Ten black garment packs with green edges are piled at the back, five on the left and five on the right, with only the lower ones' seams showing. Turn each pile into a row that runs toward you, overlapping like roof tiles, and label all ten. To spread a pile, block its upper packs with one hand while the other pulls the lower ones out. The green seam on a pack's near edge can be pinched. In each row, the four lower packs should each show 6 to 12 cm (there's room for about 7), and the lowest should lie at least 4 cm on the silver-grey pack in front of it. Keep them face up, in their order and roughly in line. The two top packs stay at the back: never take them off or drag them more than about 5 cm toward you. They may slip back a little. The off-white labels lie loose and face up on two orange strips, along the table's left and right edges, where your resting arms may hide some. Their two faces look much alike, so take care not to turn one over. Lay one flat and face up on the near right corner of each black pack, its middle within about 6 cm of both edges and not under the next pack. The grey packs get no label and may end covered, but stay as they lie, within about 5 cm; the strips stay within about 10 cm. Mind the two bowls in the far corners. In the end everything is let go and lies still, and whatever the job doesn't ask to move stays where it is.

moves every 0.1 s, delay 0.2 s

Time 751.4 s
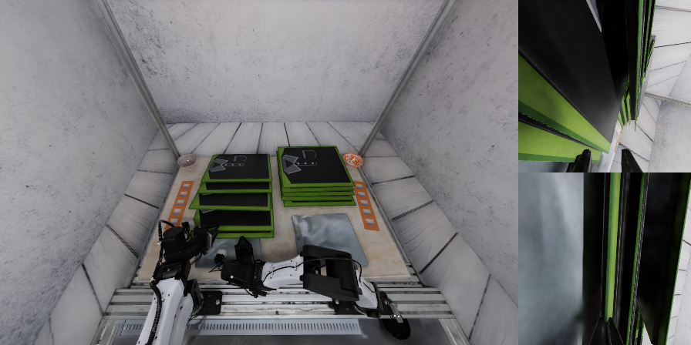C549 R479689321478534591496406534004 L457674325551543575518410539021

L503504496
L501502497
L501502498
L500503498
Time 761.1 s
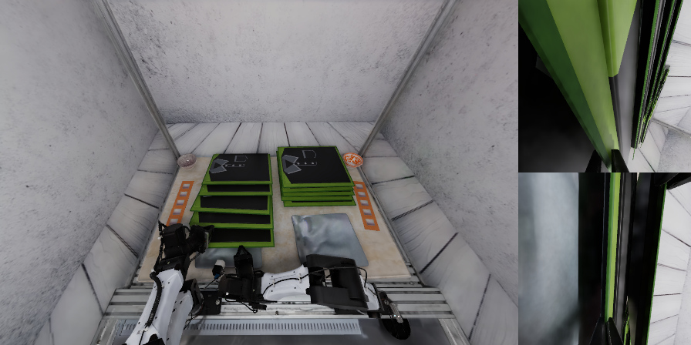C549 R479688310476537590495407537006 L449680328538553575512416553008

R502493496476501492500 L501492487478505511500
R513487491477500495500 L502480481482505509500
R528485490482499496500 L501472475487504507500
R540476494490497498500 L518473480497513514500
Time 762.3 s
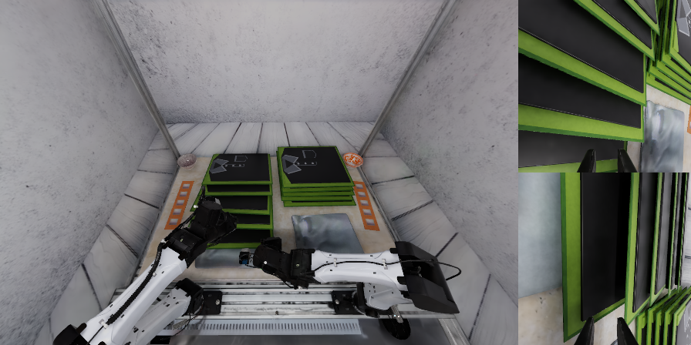C549 R504672312465567565505432573021 L477662328538570560580442517016

R546467554482543554500 L546496519527537544500
R546471553481543555500 L547499519527538546500
R547475552480542555500 L548501518527538547500
R547482550478540555500 L549505518526538547500
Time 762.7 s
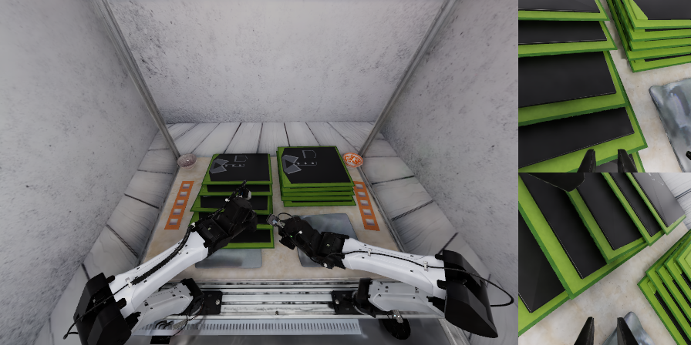C549 R522665328462562568560461570021 L496660333536568564593478471016

R546484549477538555500 L550508517526538548500
R545488548477536556500 L551511517526538549500
R544491547477535556500 L552512516526538550500
R544494547476534557500 L552513517526538550500
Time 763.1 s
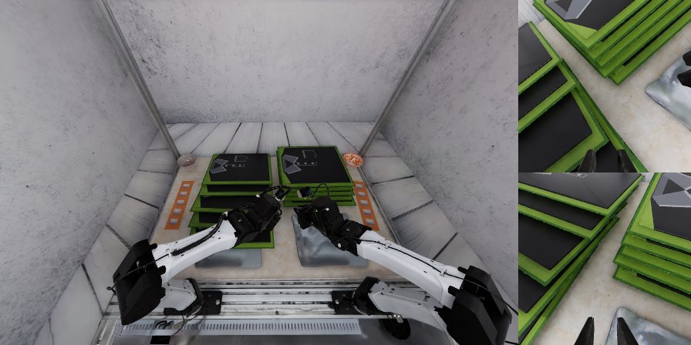C549 R542661345460558571591519536021 L518660340535565568568532434016

R544497548475533556500 L552514517526538550500
R545498549475533556500 L556521517525536549500
R545494551477533556500 L561527517523534548500
R541491555480531553500 L562539515518527539500
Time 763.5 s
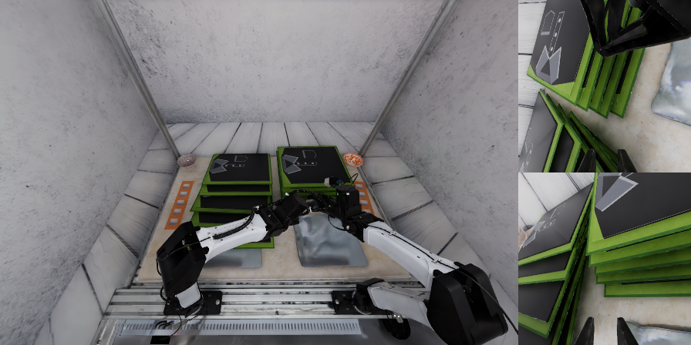C549 R559664358456555571574567494021 L538662346535561571519570431016

R539491557483530549500 L560547514513520531500
R527496548489522535500 L544553513507512522500
R517500538495516523500 L533553514503506515500
R511496527499511513500 L513548512501503510500
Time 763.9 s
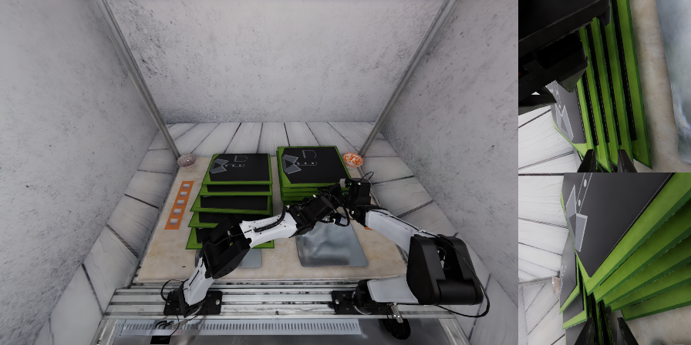C549 R570667369452550572537586465021 L559670351535558573485581443016

R509492521502509508500 L503541511500501507500
R511488518503508504500 L496535509499500506500
R511489517503508502500 L495533510499500505500
R512491516503508502500 L493528508498500505500
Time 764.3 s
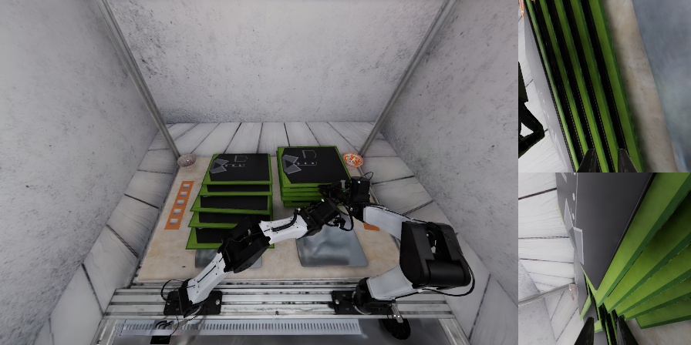C549 R571668373449547572522588459021 L567682354535558573477581446016

R512492516502508501500 L491523506498500505500
R511495513502507501500 L492519503498500505500
R510498509501506500500 L493518501498500505500
R508501505500505499500 L492519500497500505500
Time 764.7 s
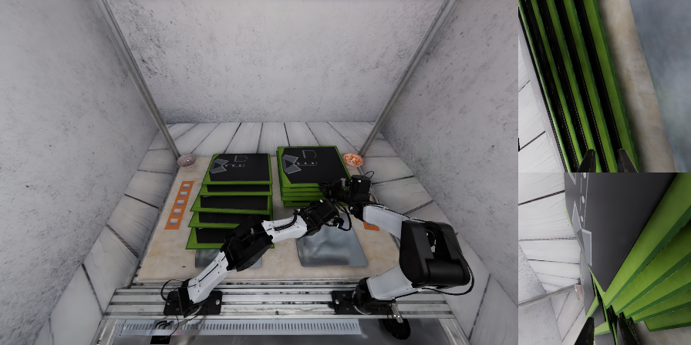C549 R571666376450544574519590460021 L567684356535558574478582447016

R504502502 L492520500497500506500
R502502501 L492519500497500506500
L493517500497500505500
L494512499498500504500
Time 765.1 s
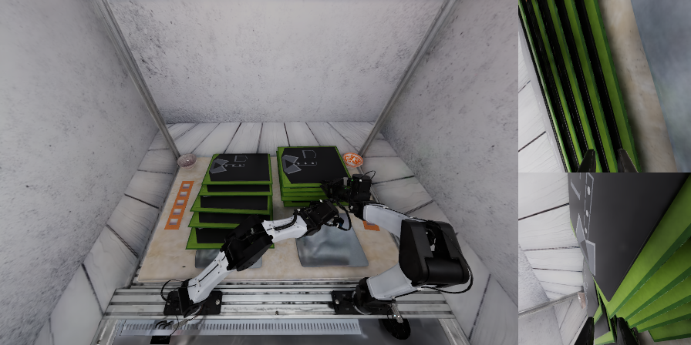C549 R573666377453544577518590460021 L567686356534558574477581447016

L496506498
L498503498
L498503498
L499502498
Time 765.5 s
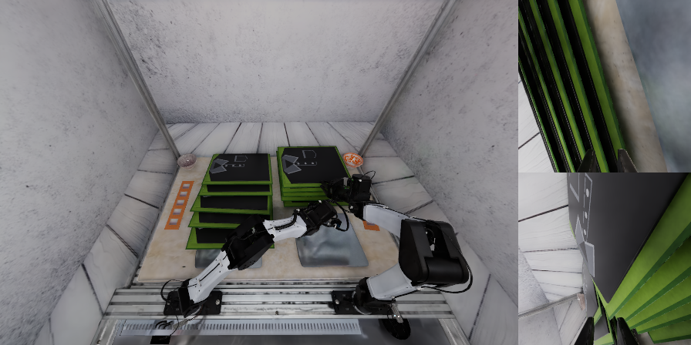C549 R574666377454544577518590459021 L566688356532560573474580446016

L499502498
hold
hold
hold
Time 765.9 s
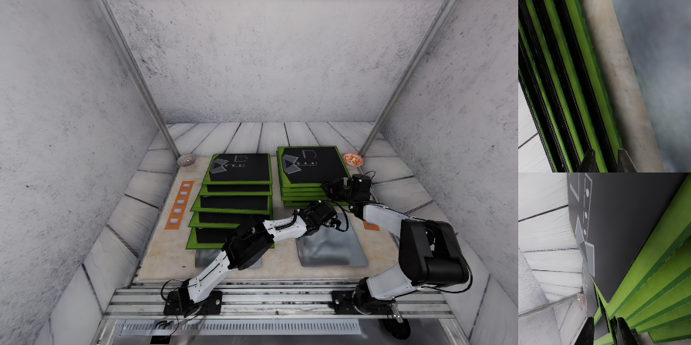C549 R574666377454544577518590459021 L565689356532561573474580445016

L501498500
L501497500
L501498500
L501498500
L501498500
L501498500
L501498500
L501498500
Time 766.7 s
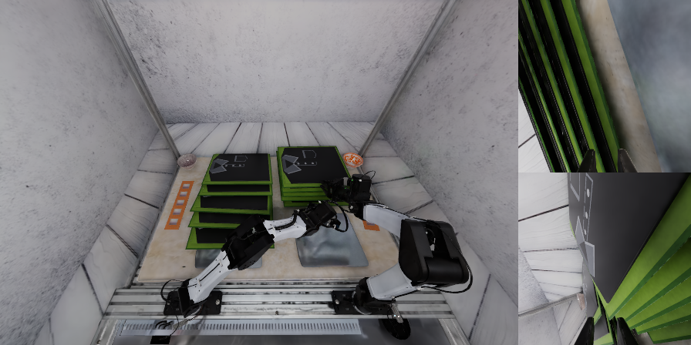C549 R574666378454544577518590460021 L565689356531561573473579445016

L501500505
L500502510
L500508515
L500513520
L501518517
L503520512
L505514507
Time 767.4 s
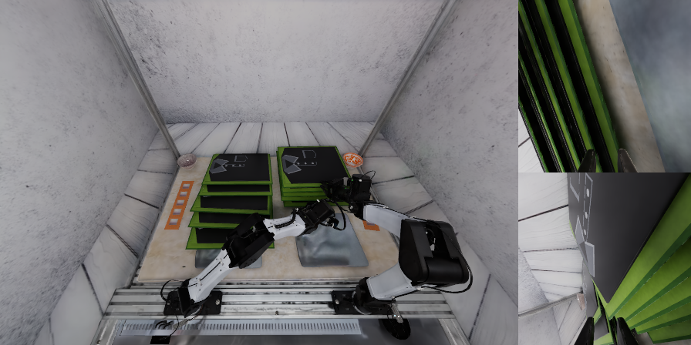C549 R574666377454544577518590459021 L564692359530562573473579445016

L506509506501501497500
L505505505
L504503505
L502503505
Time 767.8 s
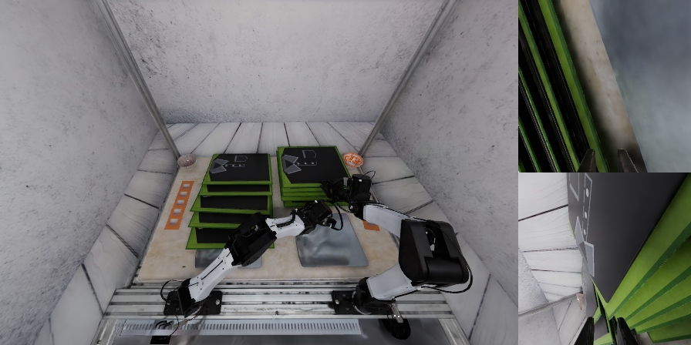C549 R574666377454544577518589459021 L564696360531562572472579445016

L502504505
L501504505
L501504505
L501503504
